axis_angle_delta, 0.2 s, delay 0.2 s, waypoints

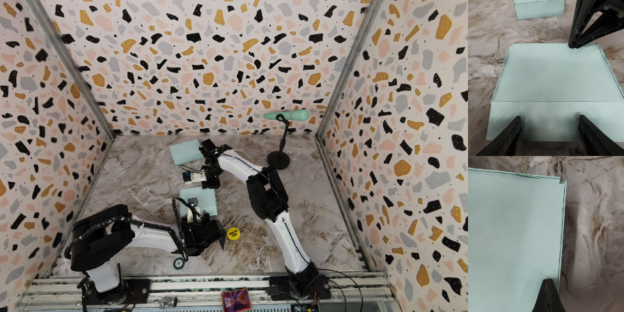R 379 39 56, -2 40 -92, 97 21 7, 0. L 252 64 47, 84 13 -52, 16 -99 1, 57. Camera -142 -67 858, 66 -3 -75, -2 -100 1

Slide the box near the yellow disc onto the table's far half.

right position: -0.7 -0.3 -0.6; rotation: -0.47 0.86 -0.21 2.4
left position: -0.1 0.1 -1.2; rotation: 0.69 0.61 -0.40 1.4; gripper: 5.7
